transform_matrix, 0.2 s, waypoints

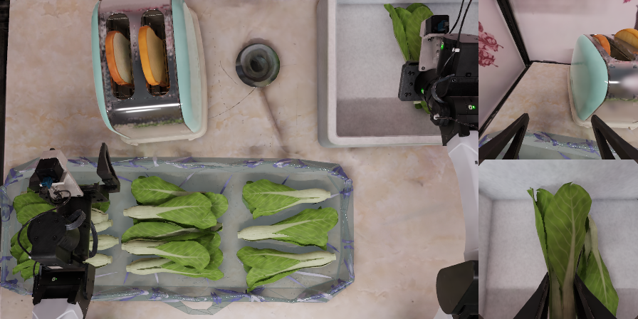R 576 -306 79, 49 2 -87, 2 -100 -1, 32. L 410 328 145, 93 9 -36, 10 -99 2, 94. Camera 366 10 953, 4 3 -100, 0 -100 -3
right matrix: 0.871 0.022 0.491 0.576 0.014 -1.000 0.021 -0.306 0.491 -0.011 -0.871 0.079; gripper: 0.032
left matrix: 0.360 0.101 0.927 0.410 0.053 -0.995 0.087 0.328 0.931 0.018 -0.364 0.145; gripper: 0.094

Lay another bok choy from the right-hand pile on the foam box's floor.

right matrix: 0.870 0.005 0.493 0.578 0.008 -1.000 -0.003 -0.313 0.493 0.006 -0.870 0.044; gripper: 0.027
left matrix: 0.360 0.101 0.928 0.410 0.053 -0.995 0.087 0.328 0.931 0.018 -0.363 0.145
